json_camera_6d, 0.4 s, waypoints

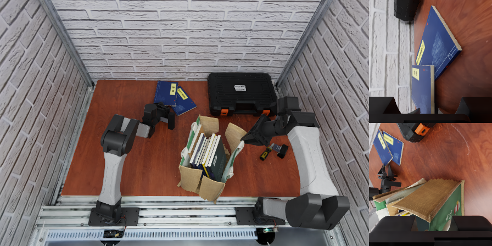R 234 69 785, -47 16 87, 67 70 23, 11. L -135 -99 1133, 43 -50 75, -5 82 57, 31. Camera 928, 1 -54 -84
{"right": {"position": [0.234, 0.069, 0.785], "rotation": [0.574, -0.694, 0.435, 0.673, 0.702, 0.233], "gripper": 0.011}, "left": {"position": [-0.135, -0.099, 1.133], "rotation": [0.900, 0.280, -0.334, -0.045, 0.822, 0.567], "gripper": 0.031}}

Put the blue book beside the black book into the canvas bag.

{"right": {"position": [0.234, 0.069, 0.785], "rotation": [0.574, -0.693, 0.435, 0.673, 0.703, 0.232], "gripper": 0.000}, "left": {"position": [-0.135, -0.109, 1.140], "rotation": [0.897, 0.285, -0.339, -0.052, 0.827, 0.559], "gripper": 0.032}}
